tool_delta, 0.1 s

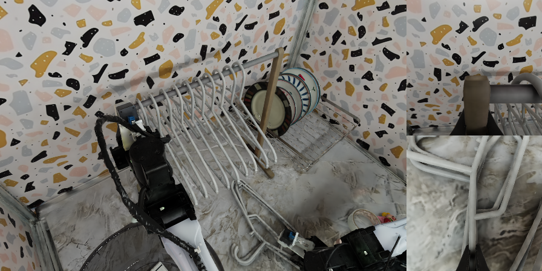R 276 840 234, -40 88 26, 51 -2 86, 6. L -172 454 409, -50 1 86, 86 1 50, 17. Camera 870, 1 77 64, 100 -1 0

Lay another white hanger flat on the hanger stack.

R500500500500500500494 L500500500500500500483
